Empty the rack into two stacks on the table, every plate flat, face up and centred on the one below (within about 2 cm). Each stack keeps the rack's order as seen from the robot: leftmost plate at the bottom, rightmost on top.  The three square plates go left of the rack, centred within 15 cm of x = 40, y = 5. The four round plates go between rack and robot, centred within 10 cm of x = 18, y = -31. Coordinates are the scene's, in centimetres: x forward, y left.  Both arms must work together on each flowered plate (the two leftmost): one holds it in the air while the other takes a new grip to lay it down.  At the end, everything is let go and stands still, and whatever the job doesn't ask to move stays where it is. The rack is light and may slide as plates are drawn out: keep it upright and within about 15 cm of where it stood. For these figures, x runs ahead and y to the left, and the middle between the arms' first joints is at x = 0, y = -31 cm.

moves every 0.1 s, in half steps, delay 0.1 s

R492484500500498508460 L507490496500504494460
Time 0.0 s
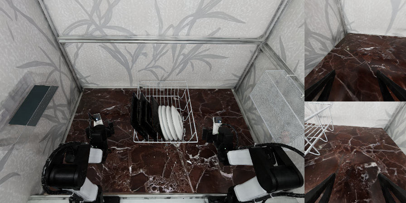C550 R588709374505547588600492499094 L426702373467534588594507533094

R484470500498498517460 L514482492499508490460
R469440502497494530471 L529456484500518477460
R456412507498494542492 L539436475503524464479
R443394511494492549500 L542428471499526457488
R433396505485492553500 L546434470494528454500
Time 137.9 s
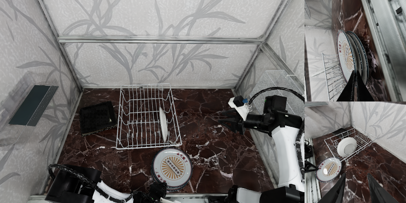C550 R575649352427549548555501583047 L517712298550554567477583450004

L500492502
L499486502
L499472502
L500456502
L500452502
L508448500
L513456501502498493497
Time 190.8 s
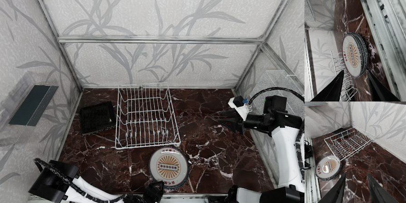C550 R576650352427549548555500583047 L511699292551555566474583451055

L459420500509492510500
L461454510511492510500
L468472512510494508500
L474482513511494503500
L484480510510496499500
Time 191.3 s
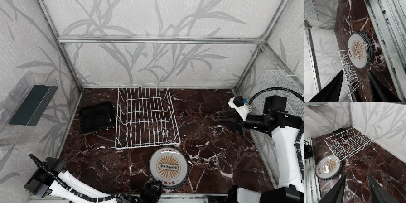C550 R576650352427549548555500583047 L508690290548557567472582450056

L488480509508496498500
L490480509508496498500
L493480506507496496500
L497484503505498497500
L500488502
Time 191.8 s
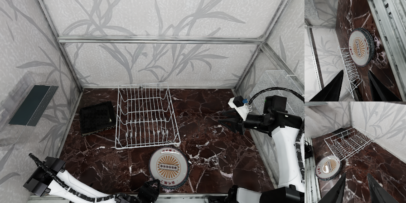C550 R576650352427549548555500583047 L506688291547555569472583452056

L500494502
hold
hold
hold
hold
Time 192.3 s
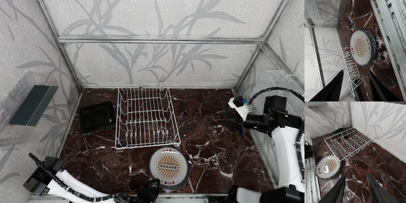C550 R576650352427549548555500583047 L506687291547554570473584453056

hold
hold
hold
hold
hold
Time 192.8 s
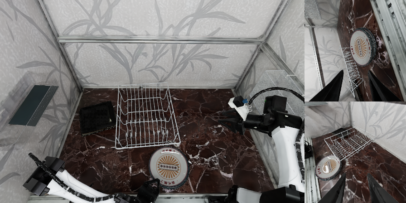C550 R576650352427549548555500583047 L506687291547554570473584453056

hold
hold
hold
hold
hold
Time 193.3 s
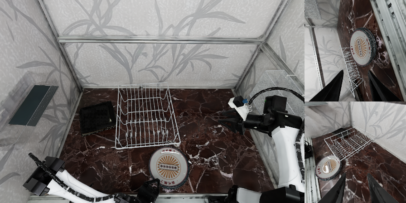C550 R576650352427549548555500583047 L506687291547554570473584453056

done
